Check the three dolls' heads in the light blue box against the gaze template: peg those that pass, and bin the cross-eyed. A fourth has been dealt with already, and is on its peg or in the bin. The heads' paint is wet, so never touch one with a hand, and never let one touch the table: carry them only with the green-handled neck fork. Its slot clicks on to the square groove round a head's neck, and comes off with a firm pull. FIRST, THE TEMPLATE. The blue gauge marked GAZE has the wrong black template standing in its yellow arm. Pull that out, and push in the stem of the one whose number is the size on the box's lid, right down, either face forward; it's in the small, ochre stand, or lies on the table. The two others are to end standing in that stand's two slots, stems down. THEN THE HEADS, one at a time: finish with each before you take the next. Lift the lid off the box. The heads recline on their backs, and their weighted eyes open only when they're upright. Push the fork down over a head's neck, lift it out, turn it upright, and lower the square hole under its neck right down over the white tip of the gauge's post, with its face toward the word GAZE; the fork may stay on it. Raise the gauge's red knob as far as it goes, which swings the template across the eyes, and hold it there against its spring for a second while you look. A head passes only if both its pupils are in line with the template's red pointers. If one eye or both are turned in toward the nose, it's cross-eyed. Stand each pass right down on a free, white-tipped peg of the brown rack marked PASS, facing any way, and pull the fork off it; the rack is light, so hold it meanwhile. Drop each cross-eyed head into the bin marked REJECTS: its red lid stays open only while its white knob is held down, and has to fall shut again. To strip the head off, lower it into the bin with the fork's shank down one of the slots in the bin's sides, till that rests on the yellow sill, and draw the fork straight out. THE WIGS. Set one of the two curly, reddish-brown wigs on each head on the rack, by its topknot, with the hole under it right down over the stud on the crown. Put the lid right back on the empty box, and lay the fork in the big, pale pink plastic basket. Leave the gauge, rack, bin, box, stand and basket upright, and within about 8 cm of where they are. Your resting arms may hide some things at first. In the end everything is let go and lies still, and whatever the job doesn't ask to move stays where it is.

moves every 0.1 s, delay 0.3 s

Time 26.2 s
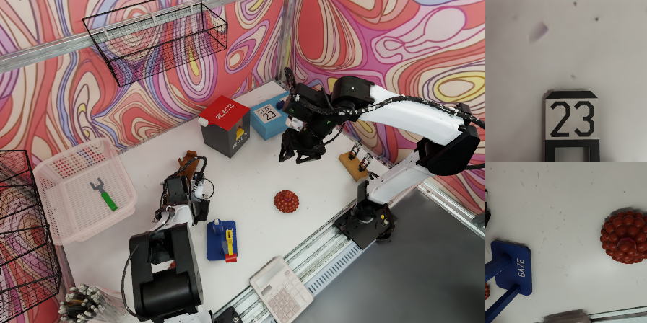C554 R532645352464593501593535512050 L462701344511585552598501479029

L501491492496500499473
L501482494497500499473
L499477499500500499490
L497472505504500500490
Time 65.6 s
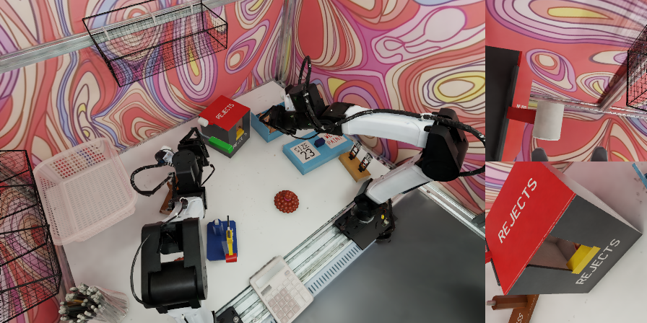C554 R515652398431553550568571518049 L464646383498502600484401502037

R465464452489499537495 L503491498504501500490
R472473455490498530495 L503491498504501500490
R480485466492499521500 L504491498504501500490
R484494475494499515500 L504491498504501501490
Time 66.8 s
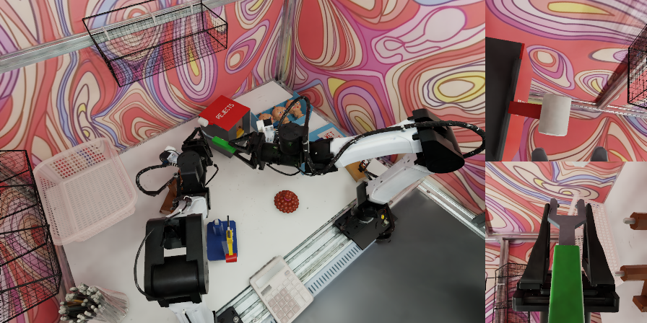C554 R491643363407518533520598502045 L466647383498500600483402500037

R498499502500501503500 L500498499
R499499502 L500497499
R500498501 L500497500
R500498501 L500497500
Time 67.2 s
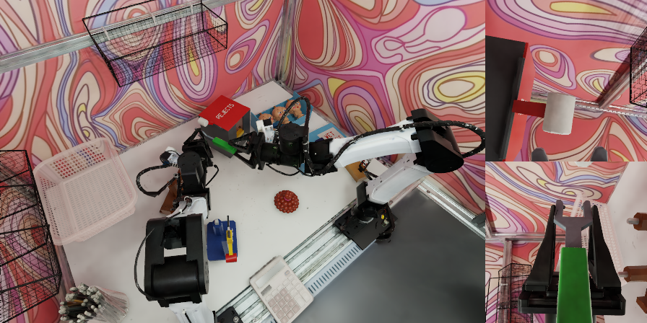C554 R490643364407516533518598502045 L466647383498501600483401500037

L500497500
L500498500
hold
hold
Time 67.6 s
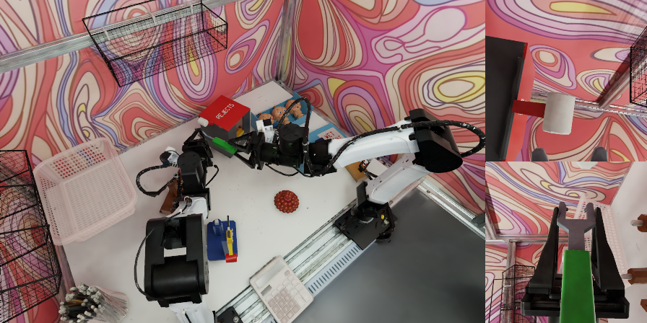C554 R490642364407515533516599502045 L466647383498500600483401500037

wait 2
R495500502501499500500
R489499505501499501500
R480500510
R473497513
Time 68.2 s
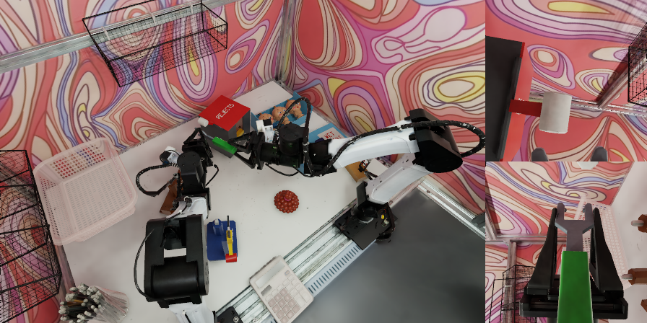C554 R490643364407515533516599502045 L466647383498500600483401500037

R475491513501499503500
R481491509501499503500
R489489504501499503500
R493488502501498503500
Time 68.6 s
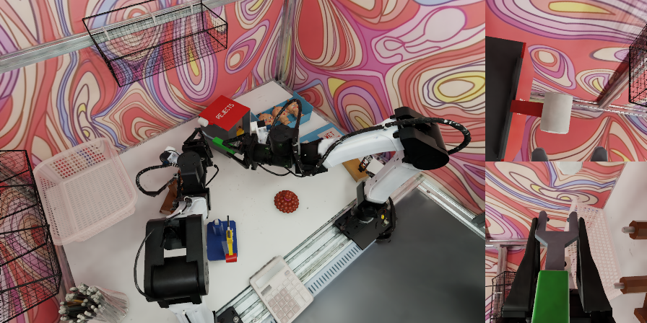C554 R485647367408517534519598501045 L466647383498500600483401500037

R495488501501498503500
R495488501501498503500
R495488500501498503500
R495488500502498503500
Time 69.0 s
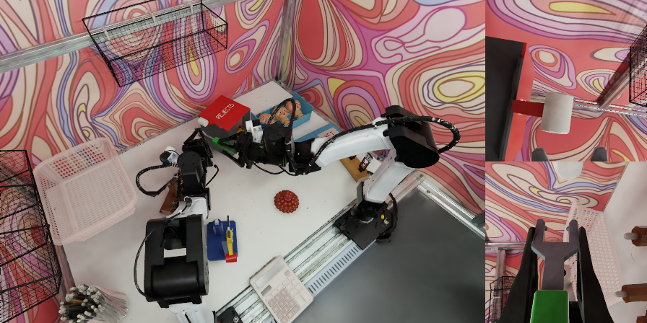C554 R482647368408517535519598501045 L466647383498501600484401500037

R496489500
R498493500
R499498500
hold
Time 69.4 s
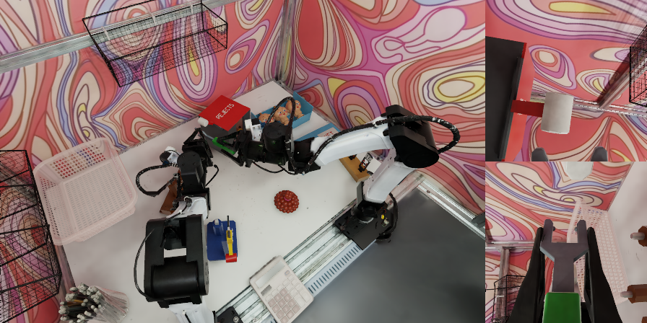C554 R481645369407515534516599501045 L466647383498501600484401500037

hold
hold
hold
hold
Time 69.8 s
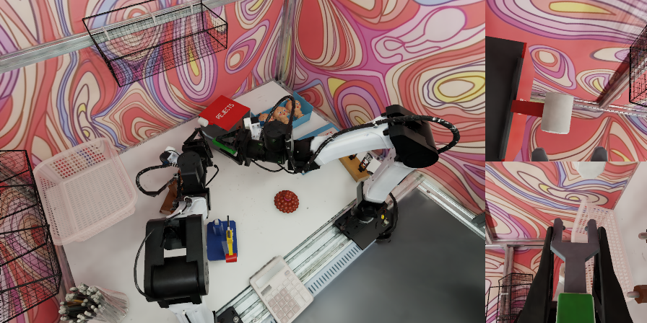C554 R481644369407514533516599502045 L466647383498501600483401500037

R500500500500501500460
R500500500499501500460
R500500500499501500477 L500499500501500500522
R500500500499500500481 L500499500500500500522
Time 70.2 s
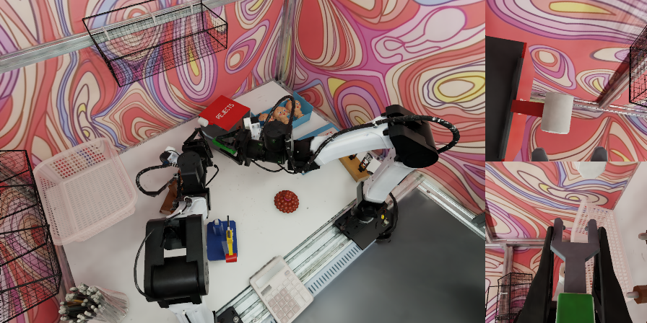C554 R481644368407514533516599503023 L466647383498501600483401500037

R500500500499500500481 L500499500500500500520
R500500500500500500481
hold
hold
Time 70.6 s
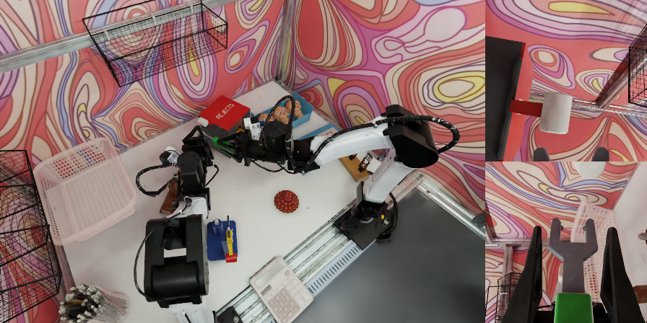C554 R481644369407514533516599503020 L466647383498500600483401500058

R504501500499498499490 L501501495500500501500
R507501500499497498490 L501503489499501503500
R517501506500496497490 L502509478495502511500
R526501510500496496490 L501518468491503519500
R535500513501496496490 L499526466486505531500
R539503513501496494490 L495532468482506539500
R541509512501495491490 L489537471481508544500
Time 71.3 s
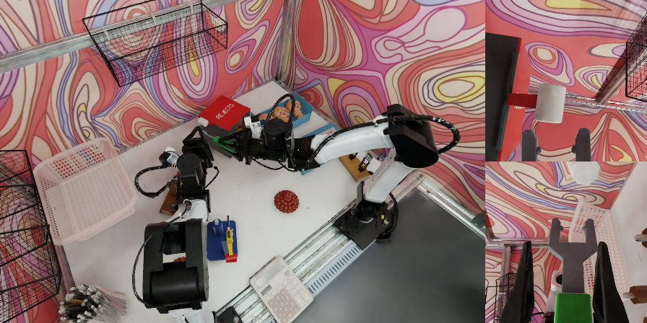C554 R483644372407516532517598502020 L468645378500501600489401501058

R543514511502494488490 L488541473481510545500
R548517512503494483490 L486545472481512545500
R552520512503493480490 L486547471482514544500
R557521514505493476490 L486547467483517544500
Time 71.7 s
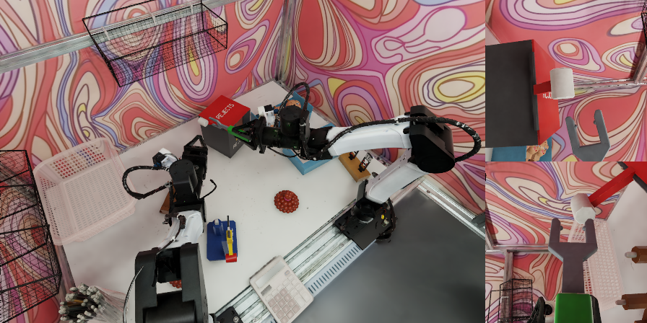C554 R494642379407517533519598503020 L466647371503510599522403509058

R560521515506493473490 L485546465485519543500
R560517516508493468490 L485546461487522542500
R559511516510492466490 L485547459489524541500
R558510516510491461490 L485548458491525540500
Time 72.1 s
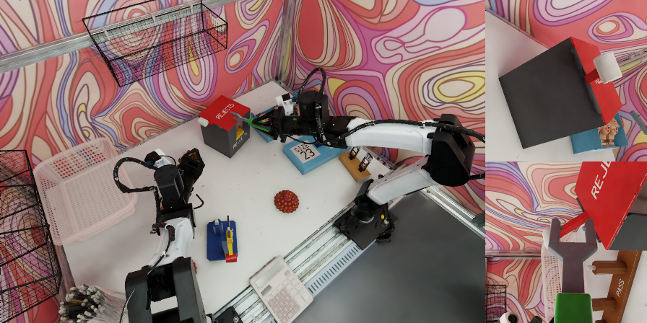C554 R513644390412533534538592508020 L459655362507526596565425515058

R558514515510490458490 L486547457493527538500
R553520513506488454490 L486546457496527536500
R551526512503488452490 L486545457498527533500
R547529508498486452490 L486545459500525530500
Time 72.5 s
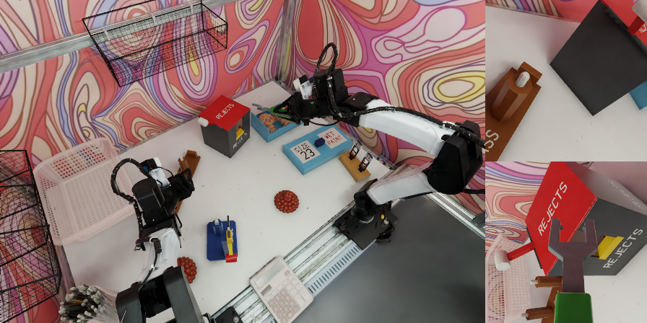C554 R527641400423550539560578519020 L451664352511535593588453507058

R545528505496485453490 L486547462500523526500
R540528499491483455490 L487550466499520520500
R536528495488482456490 L488549470498517515500
R527530492483481459490 L492545476498512509500
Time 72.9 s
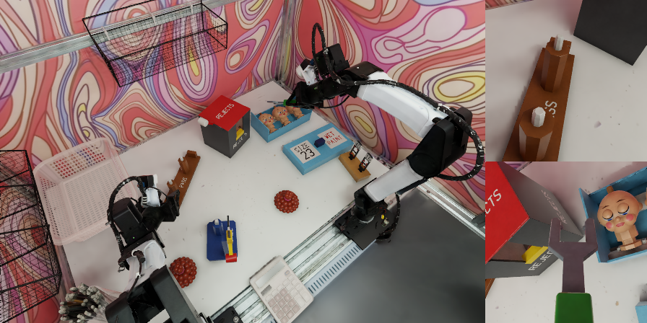C554 R539643410445574538584546531020 L441672341516539591598486489058

R519531489480481462490 L494540481498509505500
R505535490479482468490 L499533487497505500500
R493537490479482474490 L501527490496503496500
R487536494483486481490 L504519493497502495500
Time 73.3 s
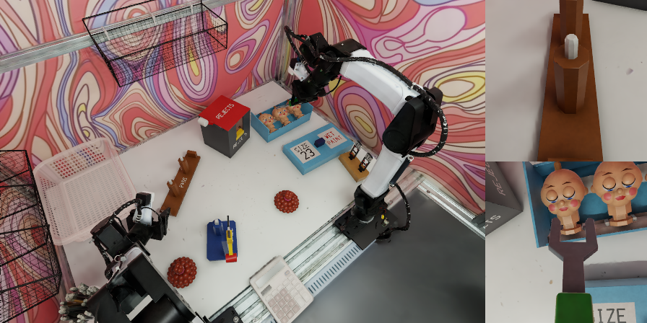C554 R544649416475594524589513544020 L433684333518543588597504478058

R485534498487490487490 L505515494498502495500
R492525495490494491490 L505513495498501496500
R497517494493497494490 L505512495498501496500
R503509491494498495490 L505512495498501496500
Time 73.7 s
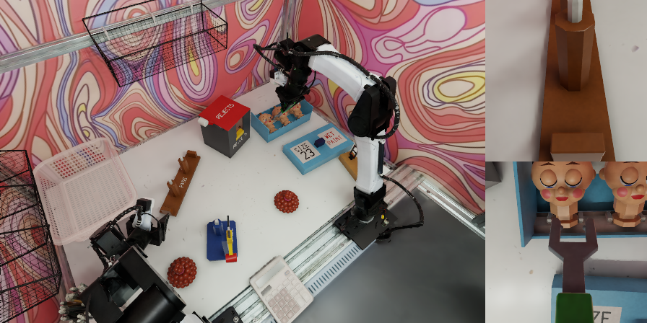C554 R537659419489599510584504555020 L432688332519544587597504477058

R506504489495499496490 L506513494497501495500
R506504488495499496490 L505512494498501496500
R507505487495499495490 L505509495498501496500
R507505488495499495490 L505506496498501497500
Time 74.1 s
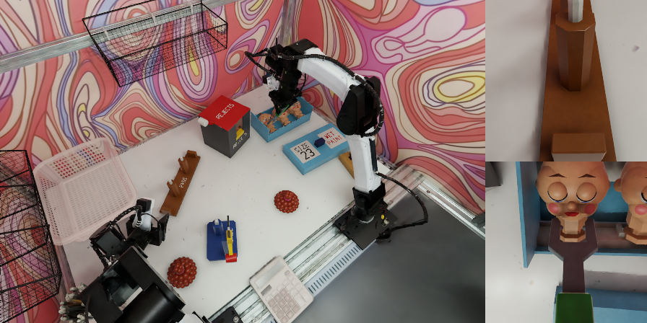C554 R534664421491599507582503557020 L432688332520544587597503476058

R507505488495499495490 L504504497
R506504488495499496490 L503503498
R505504491496499497490 L503503498
R504504494497499497490 L502502499
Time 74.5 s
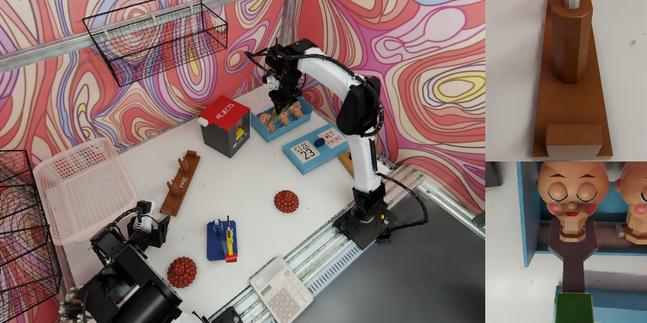C554 R534664421491599507582503557019 L432690331521545587597501476058

R503503496
R502503498
R501503500
R500503500
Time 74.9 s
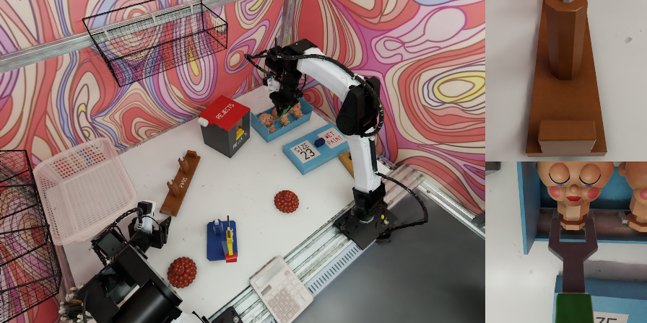C554 R536664419494600503582503558019 L433691330522545586597500475058

R500502501
hold
hold
hold
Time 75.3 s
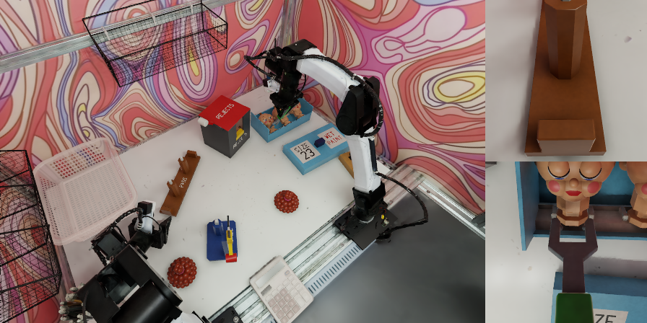C554 R536665418495600502581502558019 L433691330522545586597499475058

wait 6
R499500502
R498502503501501501490
R498505503
R497508504
R498508502
R499507501
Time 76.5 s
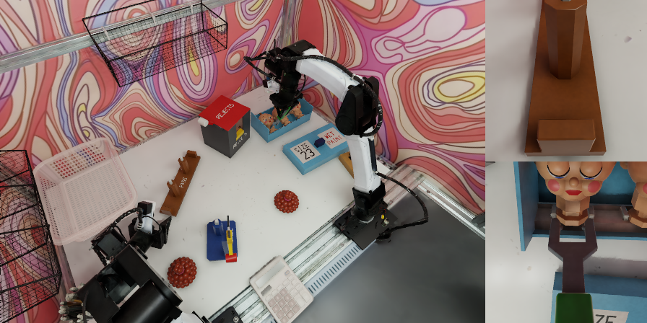C554 R536665418495600502581502558019 L433691330522545586597499475058

R499505501
R499502501
R499499502
hold
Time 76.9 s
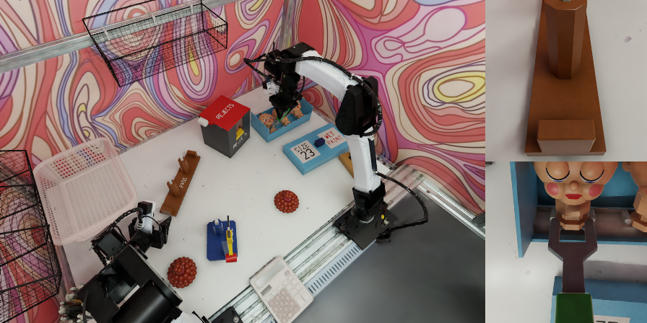C554 R536668418496600502581502558019 L433691330522545586597499475058

hold
hold
hold
R500497500
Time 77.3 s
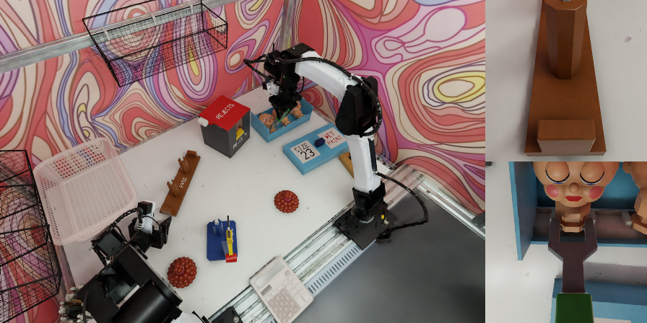C554 R535668419496600502581502558019 L433691330522545586597499475058

R500497500
R500497499
R500496499
R500496499
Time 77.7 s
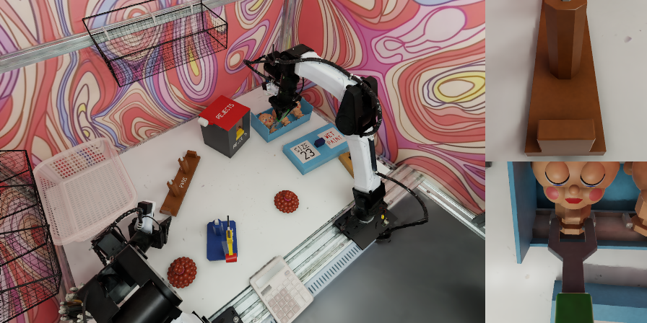C554 R535669419496600502581502558019 L433691330522545586597499475058

R500495500
R500496500
R500496500
R500498500
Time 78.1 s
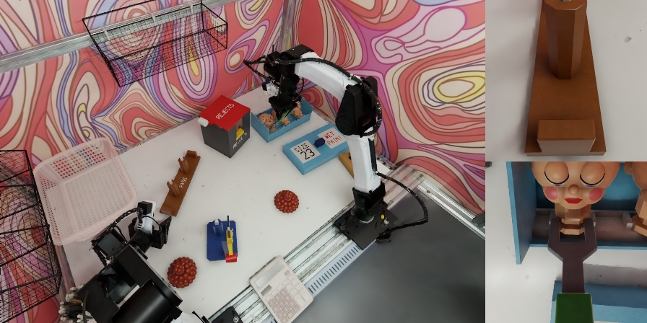C554 R535669419496600502582502558019 L433691330522545586597499475058

hold
hold
hold
R500500500
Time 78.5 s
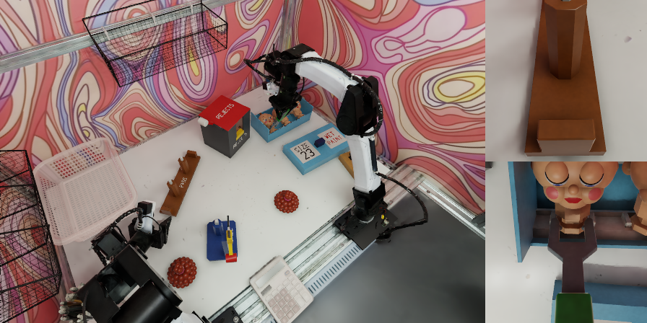C554 R535668419495600503582502558019 L433691330522545586597499476058

R500502500499499499490
R500504500
R500507500498500499490
R500508500
R500508500497500498490
R500508500498499498490
R500508500
R500509500498500498490
R500509500497500498490
R500508500
R500508500
R500507500
R500504500
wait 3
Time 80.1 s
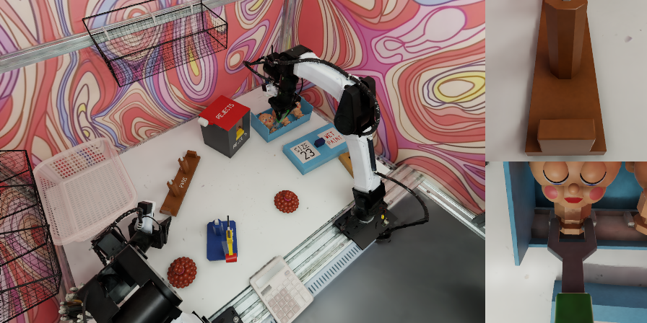C554 R535670419497600501582502558019 L433691330522545586597499476058

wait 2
R499503501
R499505502
R498509504
R497513505
R496517506
R496519506499500499490
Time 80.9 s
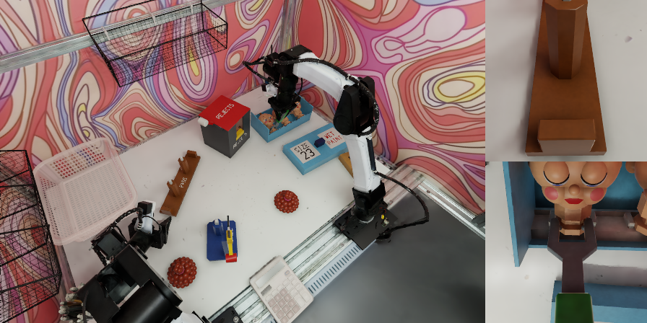C554 R535670419497600500582502558020 L433691330522545586597500476058

R497519505
R497521506498500499490
R498515503
R500509501
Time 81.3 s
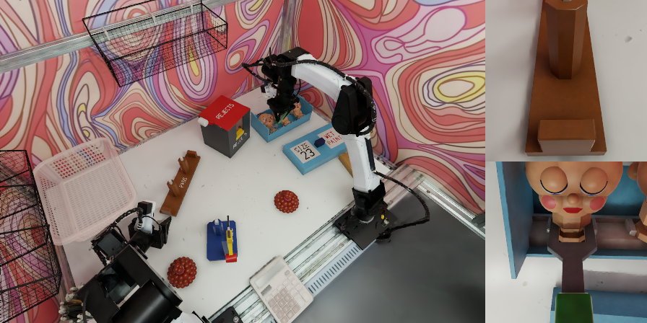C554 R534673420498600500582502558020 L433691330522545586597500476058

R502501497
R503496495
R504490493
R505484492
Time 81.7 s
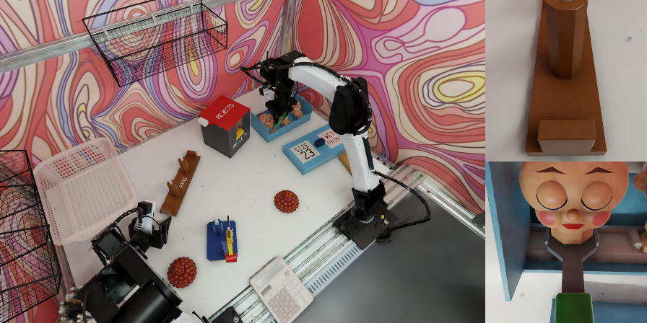C554 R534676421498600499582502558020 L433691330522545586597500476058

R504482493501499501490
R504482494
R504485494
R504484494
R503485494
R503485494
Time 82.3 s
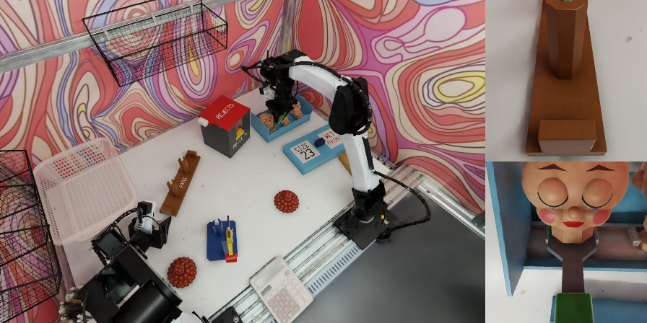C554 R534675421498600499582502558020 L433691330522545586597500476058

R504485494
R504485495
R504486495
R503488495
R501493497
hold
R499503501
R498503503
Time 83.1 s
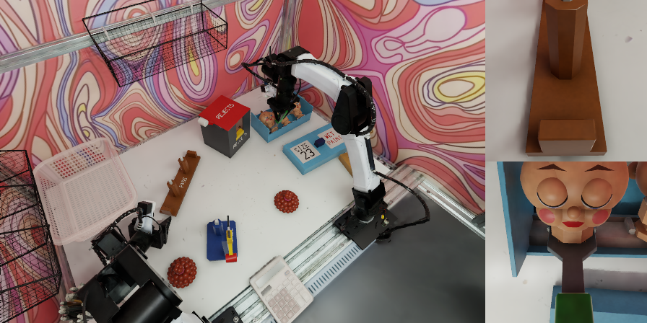C554 R535671420497600500582502558020 L433691330522545586597500476058

R497503504
R497503503
R497503503
R498503503
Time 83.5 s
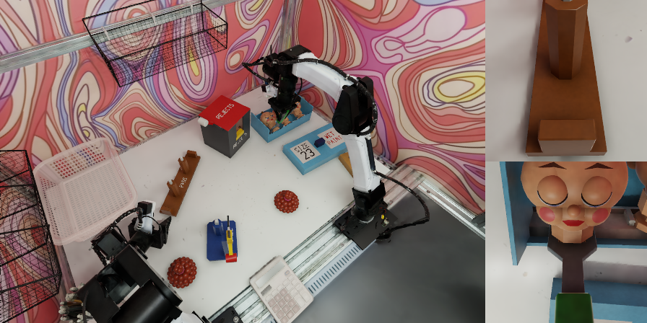C554 R536670419498600499581502558020 L433691330522545586597500476058

R498503503
R498503503
R498503503
R498503502
R498503501
R499503501
R500503500
R500503500
R500503499
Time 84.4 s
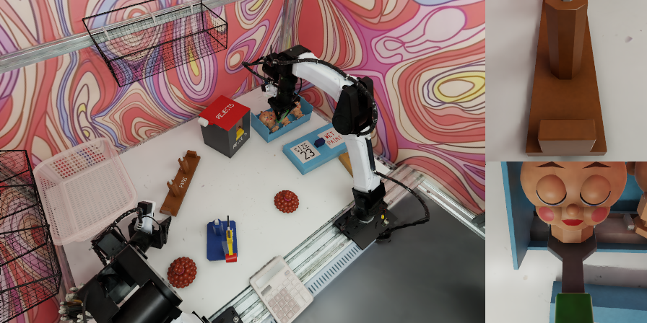C554 R535670419497600500581502558020 L433691330522545586597500476058

R500503499
R500502499
R500502499
R500497499501500501490
R501492499502499502490
R503480495504498504490
R505468490506496507490
R510450479508494510490
R513434471510492514490
R514422458511489518490
R514419448511487520490
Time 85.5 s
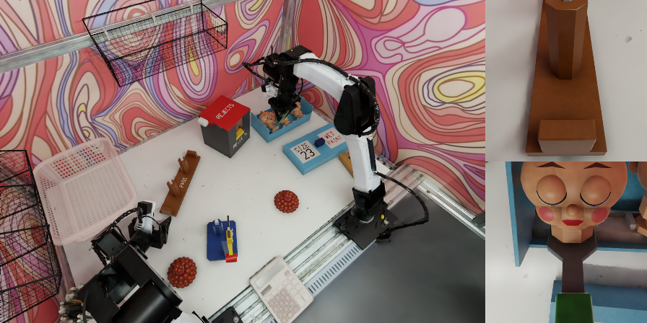C554 R536669418496600501580503560020 L433691330522545586597500476058

R512428439510486520490
R508437434509485520490
R497448431508485521490
R487454432509484522490
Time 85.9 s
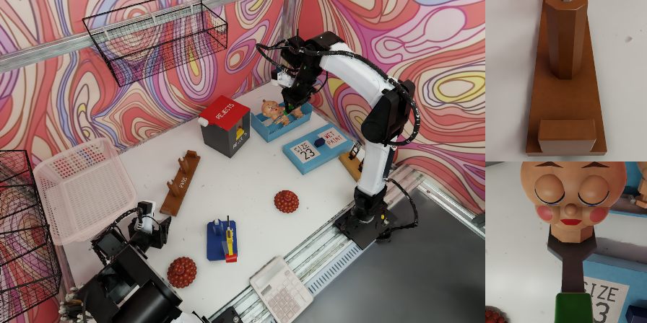C554 R540648407479597511573509567020 L433691330522545586597500476058

R474459436512485526490
R465461442516487530490
R457465445518488534490
R453465448519489537490
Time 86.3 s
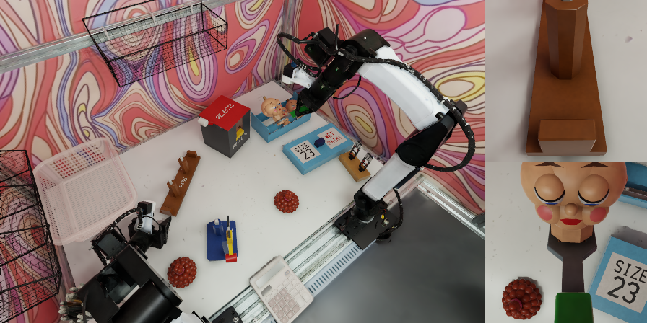C554 R540631382457589513557515581020 L433691330522545586597500476058

R451470451518490537490
R451473455517491537490
R451477459515492536490
R452479461513492536490
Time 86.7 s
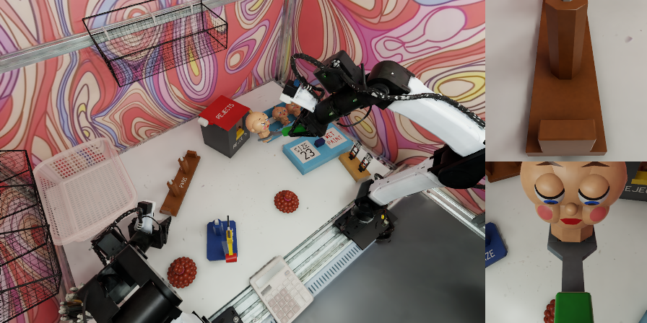C554 R531629362435575512536516592020 L433691330522545586597500476058

R454479465512493535490
R456478466510493535490
R459479469508494534490
R461480471507494533490
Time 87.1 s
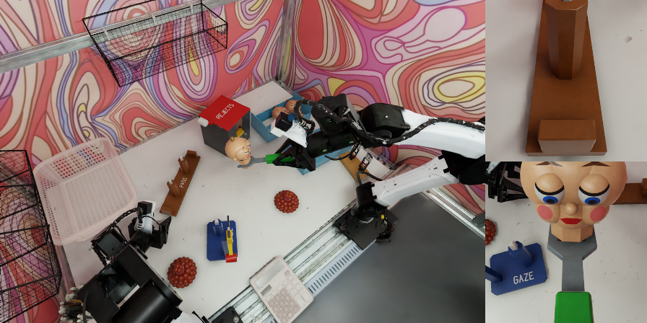C554 R519635343419559505514511598020 L433691330522545586597500476058

R464485475506495529490
R467488478505495527490
R471489482504496524490
R475491485502497523490
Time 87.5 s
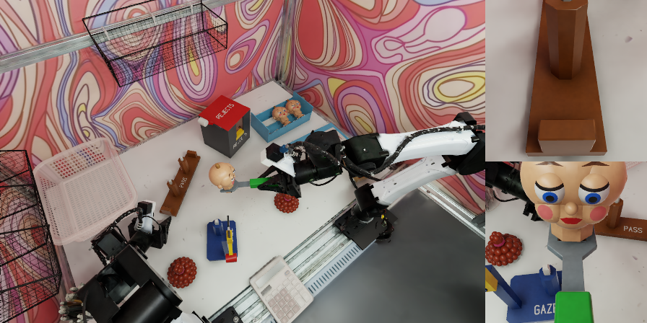C554 R507644328410543496498505600020 L433691330522545586597500476058

R480494489501499521490
R484497493500500519490
R489499497499501516490
R492501500499502515490
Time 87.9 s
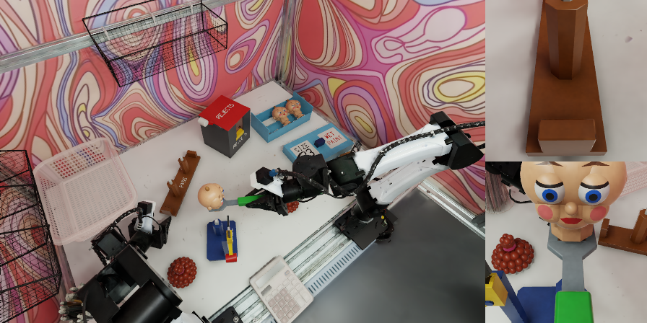C554 R501653322408538492491501600020 L433691330522545586597500476058

R495503501499502513490
R496507501499502511490
R498504502500502509490
R499501502500502507490
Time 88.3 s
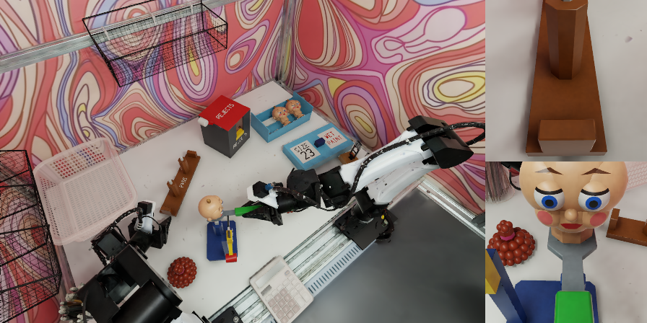C554 R499666321407537491490500599020 L433691330522545586597500476058

R498490502500502508490
R498488502500502507490
R498487501500502507490
R499487501500501506490
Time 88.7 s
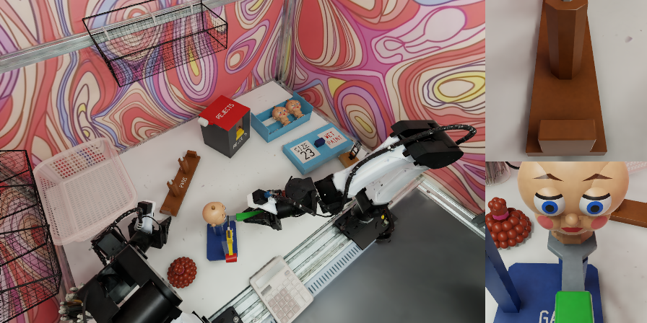C554 R500673321408538491490499600020 L433691330522545586597500476058

R499486501499501506490
R499486501499501506490
R499487501499501506490
R499487501500501506490
R498488501500501505490
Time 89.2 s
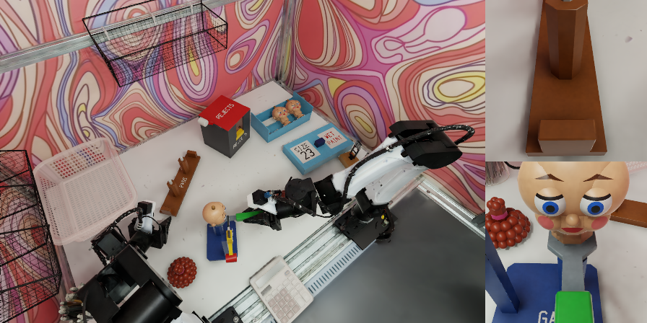C554 R499673321408537491490499600020 L433691330522545586597500476058

R498489501500501504490
R498492501500501503490
R499495500
R499498500
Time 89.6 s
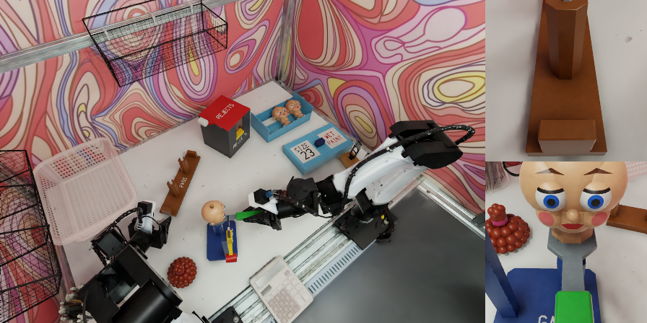C554 R499672321406534492491499600020 L433691330522545586597500476058

hold
hold
hold
R499501500
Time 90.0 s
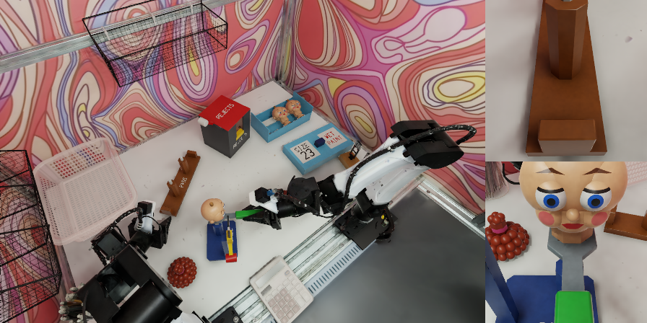C554 R499670321406532493492499600020 L433691330522545586597500476058

R499502500499500499490
R499505499
R498509499499500497490
R498511498499500497490
R498515498499500496490
R498513499499500496490
R499511499499500497490
R499508499
R499507499
R499507499
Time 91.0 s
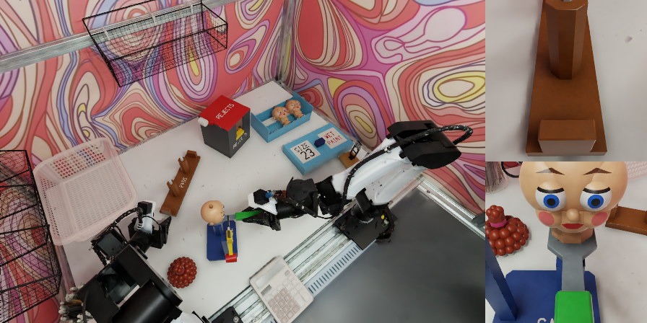C554 R499672321406534493492499600020 L433691330522545586597500476058

R499507500
R499507500
R499506499
R499503499
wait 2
